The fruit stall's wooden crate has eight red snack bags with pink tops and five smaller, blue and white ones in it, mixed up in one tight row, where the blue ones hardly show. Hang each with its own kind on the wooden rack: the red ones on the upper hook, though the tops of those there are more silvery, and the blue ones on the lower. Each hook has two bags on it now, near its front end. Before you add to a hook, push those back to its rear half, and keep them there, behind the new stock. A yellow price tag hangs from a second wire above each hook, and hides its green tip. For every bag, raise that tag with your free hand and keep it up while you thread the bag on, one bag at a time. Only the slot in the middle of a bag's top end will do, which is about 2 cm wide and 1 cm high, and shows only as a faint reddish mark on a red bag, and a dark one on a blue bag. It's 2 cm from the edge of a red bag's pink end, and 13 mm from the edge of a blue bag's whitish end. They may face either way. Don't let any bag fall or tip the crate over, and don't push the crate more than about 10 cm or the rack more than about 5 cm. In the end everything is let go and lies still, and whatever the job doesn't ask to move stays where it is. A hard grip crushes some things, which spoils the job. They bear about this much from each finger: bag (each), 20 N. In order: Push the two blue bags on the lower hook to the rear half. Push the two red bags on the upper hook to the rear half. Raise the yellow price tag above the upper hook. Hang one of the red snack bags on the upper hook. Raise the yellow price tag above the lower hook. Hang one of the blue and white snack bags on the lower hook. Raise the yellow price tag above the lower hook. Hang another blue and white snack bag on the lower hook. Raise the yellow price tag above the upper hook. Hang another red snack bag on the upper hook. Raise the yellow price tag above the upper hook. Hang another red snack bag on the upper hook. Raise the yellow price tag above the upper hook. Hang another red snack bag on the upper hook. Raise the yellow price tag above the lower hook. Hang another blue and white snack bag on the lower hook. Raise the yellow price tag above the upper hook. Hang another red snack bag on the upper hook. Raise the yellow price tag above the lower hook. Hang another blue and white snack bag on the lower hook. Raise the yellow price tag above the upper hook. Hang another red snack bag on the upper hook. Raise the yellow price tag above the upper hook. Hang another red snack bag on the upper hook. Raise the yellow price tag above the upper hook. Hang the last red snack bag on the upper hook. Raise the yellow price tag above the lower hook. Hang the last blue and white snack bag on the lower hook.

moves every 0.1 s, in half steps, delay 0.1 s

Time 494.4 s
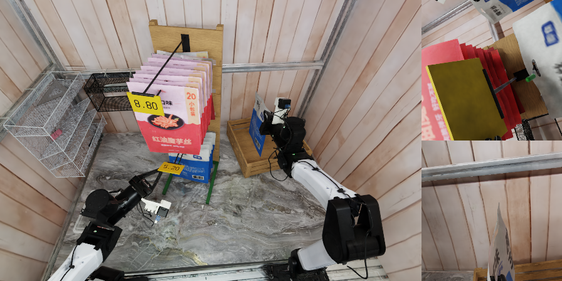C547 R550628409478501598597514521003 L457636349567492573472589536002

R476458400516466508500
R479454418516472508500
R478456419516472508500
R477462414515470507500
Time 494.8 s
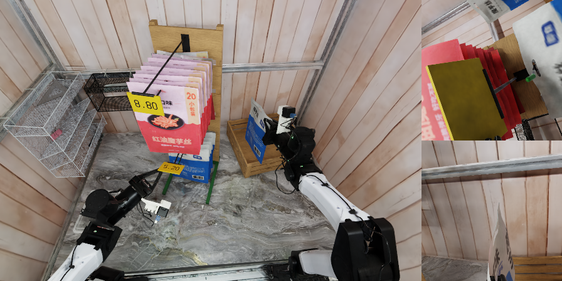C547 R548627397466499594593515534003 L457636349567492573472589536002

R476470400513466505500
R479464418513472505500
R478464417513472505500
R475474413511470504500
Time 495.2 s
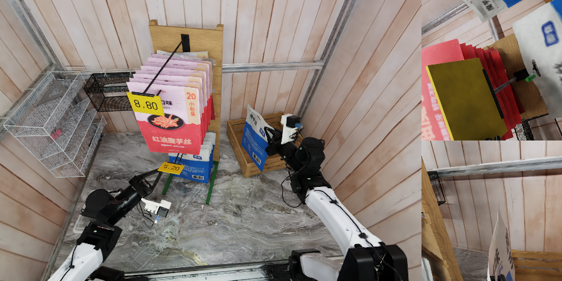C547 R545626385455497589588515545003 L457636349567492573472589536002

R476484400509466505500
R478480419509472505500
R477478418510470503500
R475484413508468502500
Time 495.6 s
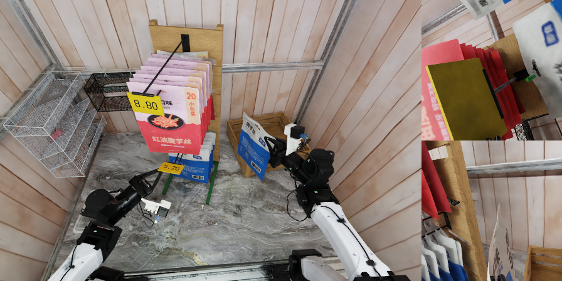C547 R543626373444494583582514556003 L457636349567492573472589536002

R476490400505466503500
R478486417507472504500
R476488416505470503500
R477496414503468502500
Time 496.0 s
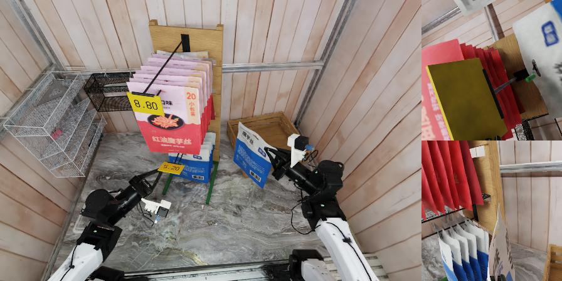C547 R541626361434492575574513566003 L457636349567492573472589536002

R478500401503466502500
R478496419503472502500
R469500419503470502500
R462508419501466503500
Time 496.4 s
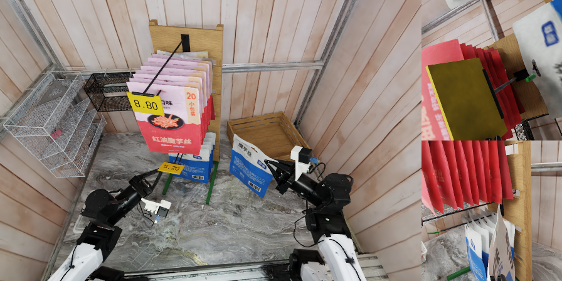C547 R539626349425490566565511575003 L457636349567492573472589536002

R464514420499468502500
R451522426499466502500
R439524431502464501500
R443522443502470501500
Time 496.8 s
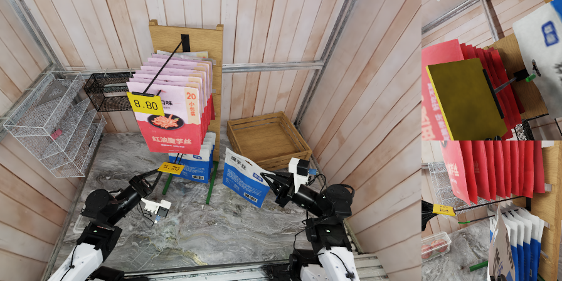C547 R533629338416490554553511584003 L457636349567492573472589536002

R443526463502476501500
R440526480504482500500
R434528489508484502500
R434528505510488503500
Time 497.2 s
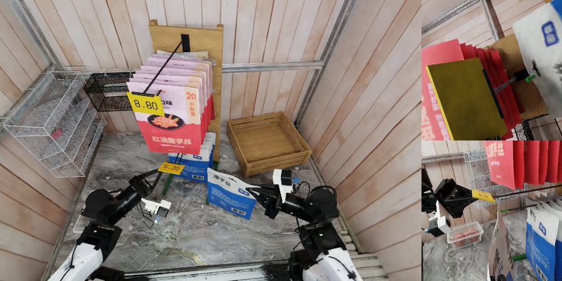C547 R521636331407493537536514592003 L457636349567492573472589536002

R435520515514494504500
R432508515519494507500
R456486511523500509500
R456476515525502513500
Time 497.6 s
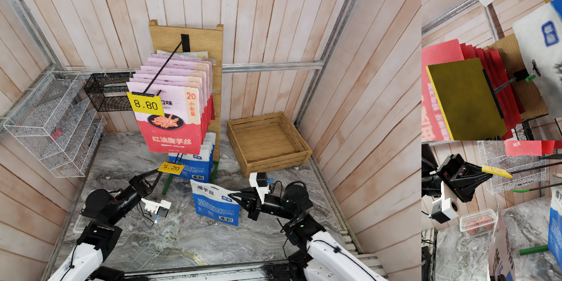C547 R509647332404499528527519594003 L457636349567492573472589536002

R449472519525500513500
R436474518523496512500
R431472526521498512500
R428450534525502517500
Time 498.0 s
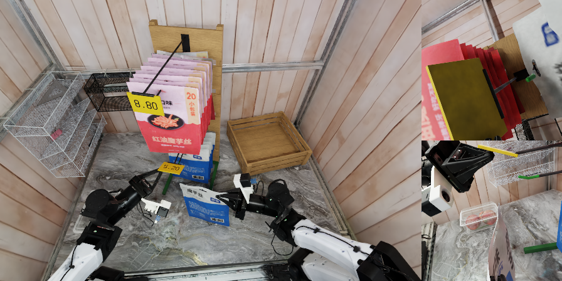C547 R499655335403502524524520595003 L457636349567492573472589536002

R433428534529502522500
R431430538527504521500
R433436537524506519500
R435442535522504518500
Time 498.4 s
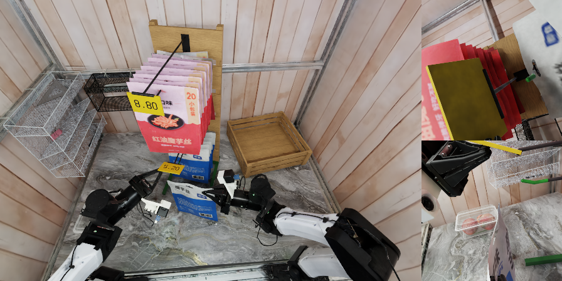C547 R487655340403500523523517596003 L457636349567492573472589536002

R457444525519504516500
R465446523516504516500
R468448518516504516500
R464452518514502515500
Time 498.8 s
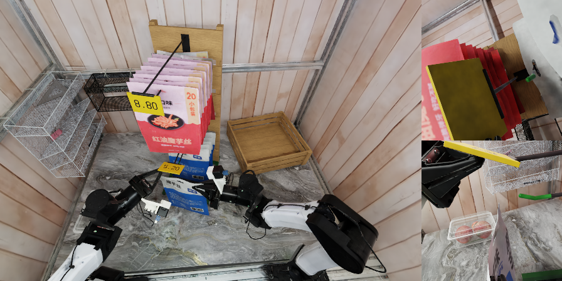C547 R480654344403499524524515596003 L457636349567492573472589536002

R468454514513502513500
R474452512513502513500
R478450510515502514500
R479456511513502513500
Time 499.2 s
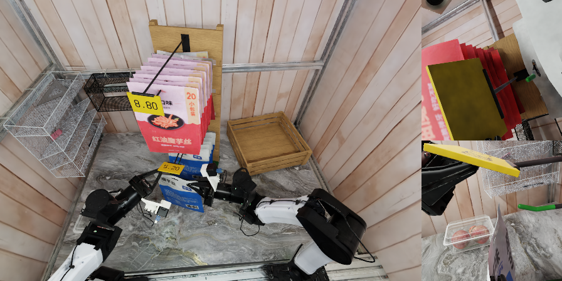C547 R475654346403498525524514596003 L457636349567492573472589536002

R480460509511500513500
R479456508511500513500
R483454506512500514500
R486452503512500514500
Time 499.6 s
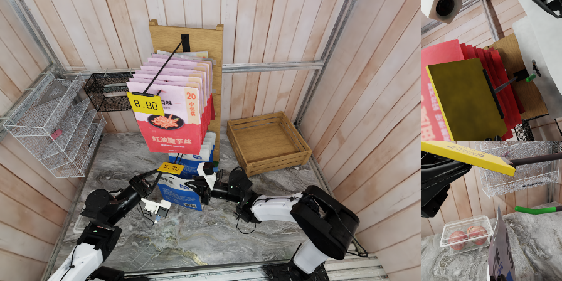C547 R473655348403499525525514596003 L457636349567492573472589536002

R492454502512500514500
R493454500511500513500
R494452499511500513500
R493452500511500513500
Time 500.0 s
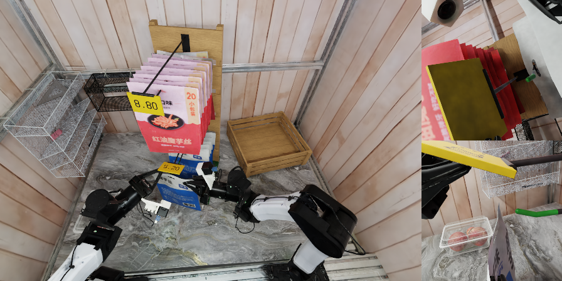C547 R472655348403498525524514596003 L457636349567492573472589536002

R496458500511500513500
R498470499508500510500
R501484498
R500496500
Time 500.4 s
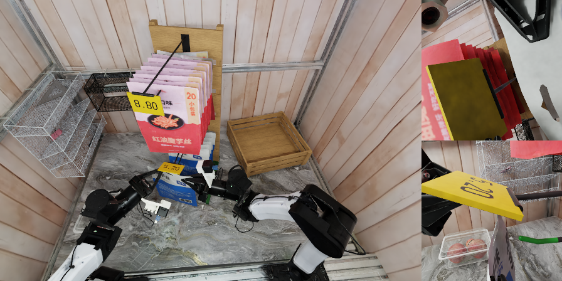C547 R471649348403491525524510597003 L457636349567492573472589536002

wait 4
R506500501
R511498504
R517498506
R520498505
R518498501
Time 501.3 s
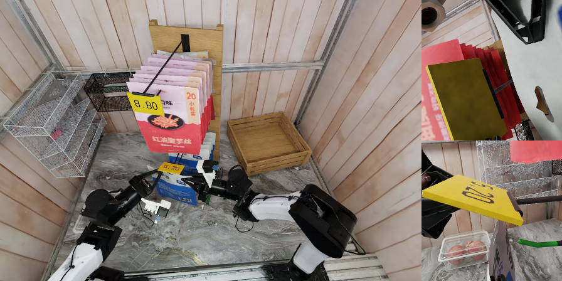C547 R472649349404491525524510597003 L457636349567492573472589536002

R514498497
R510498492
R510498492
R510498492
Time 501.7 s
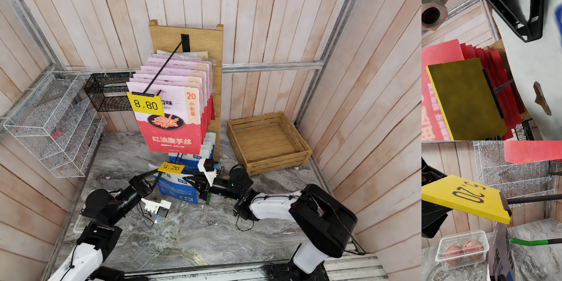C547 R472649350404491525525509596003 L457636349567492573472589536002

R509500493
R508508495
R504514498495500497500
R503512499495500497500
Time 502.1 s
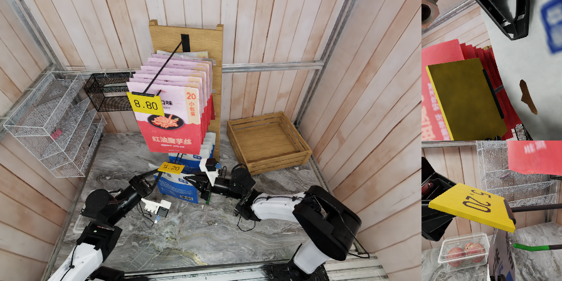C547 R474647349404490524523509597003 L457636349567492573472589536002

R500506500
hold
hold
hold
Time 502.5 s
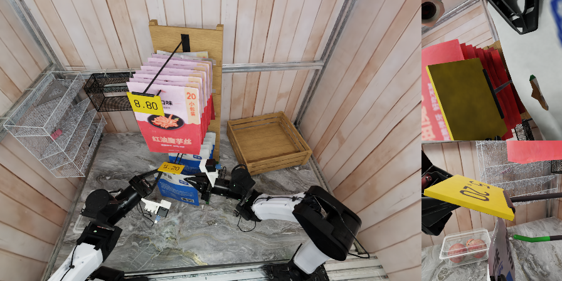C547 R474649348403491524523510597003 L457636349567492573472589536002

hold
R503496507500502500500
R505496510502504501500
R508496514
R509496517502506501500
R509496517
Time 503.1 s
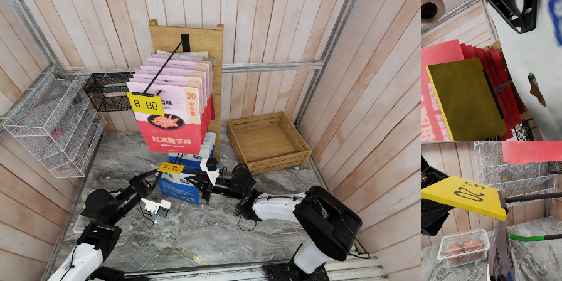C547 R475648350404491526525510596003 L457636349567492573472589536002

R508496514
R508496514502504501500
R508496514502506501500
R506496513
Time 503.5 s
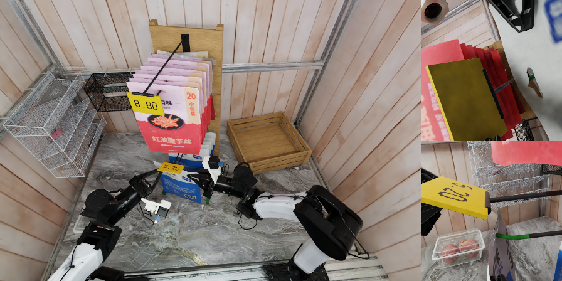C547 R476648352404491528527511596003 L457636349567492573472589536002

R510498515
R511500516500506500500
R511500513
R509502512
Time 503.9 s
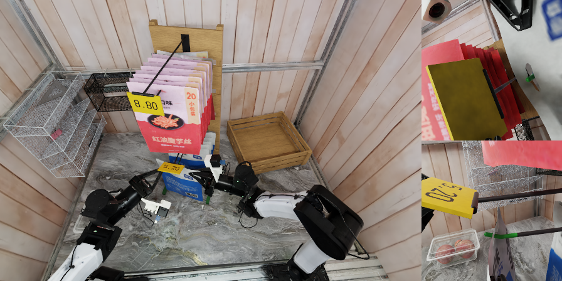C547 R478648354405491530529511595003 L457636349567492573472589536002

R509506512500504500500
R510506511
R506506506
R502504504
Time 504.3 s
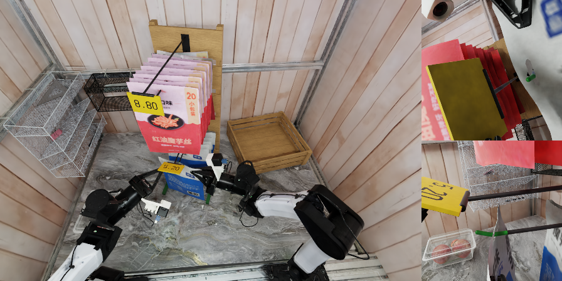C547 R479649356406492532531511594003 L457636349567492573472589536002

hold
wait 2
R503500523502496501500 L501506503497508498500
R504502540502492501500 L500512504495514497500
R503502558502488501500 L502514504495522497500
